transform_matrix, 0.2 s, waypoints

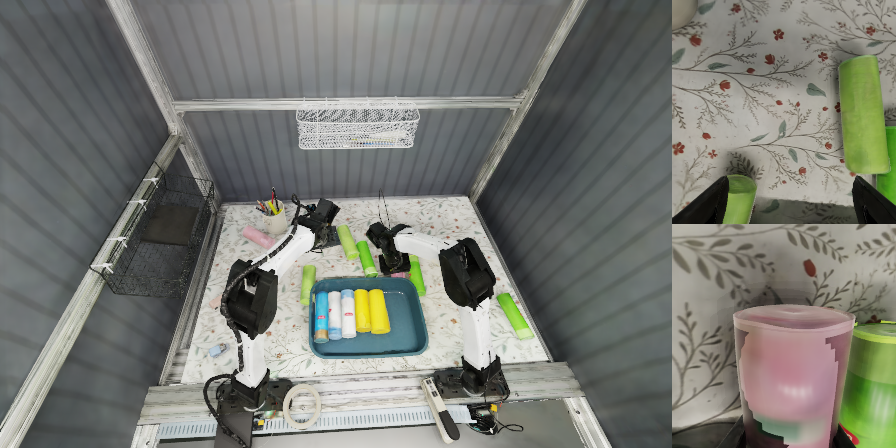R 370 -163 25, 12 -29 -95, -4 -96 29, 44. L 436 112 133, 48 -4 -87, 15 -98 13, 77. Camera -124 90 908, 63 -4 -77, -6 -100 0
right matrix: 0.992 -0.036 0.120 0.370 0.001 -0.957 -0.291 -0.163 0.126 0.289 -0.949 0.025; gripper: 0.044
left matrix: 0.862 0.152 0.483 0.436 0.194 -0.980 -0.037 0.112 0.468 0.125 -0.875 0.133; gripper: 0.077

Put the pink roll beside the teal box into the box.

right matrix: 0.992 -0.042 0.115 0.391 -0.006 -0.955 -0.295 -0.167 0.122 0.292 -0.949 0.085; gripper: 0.000
left matrix: 0.861 0.154 0.484 0.437 0.194 -0.981 -0.032 0.112 0.470 0.121 -0.874 0.133; gripper: 0.078
